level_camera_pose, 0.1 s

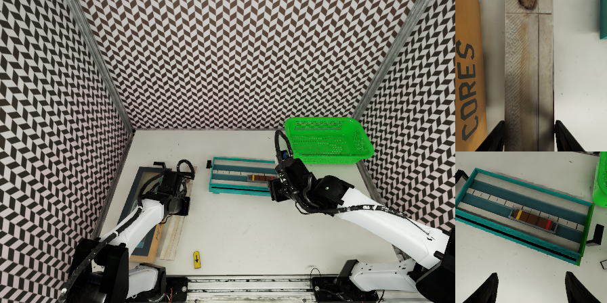R 177 666 408, -17 75 64, 96 0 27, 62. L -175 811 397, 5 91 41, 99 -1 -10, 46. Camera 883, 0 77 63, 100 -1 0
R544666352483575564596500527062 L456703349505591541599499490046

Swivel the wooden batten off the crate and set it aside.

L458708349504588547600499493034
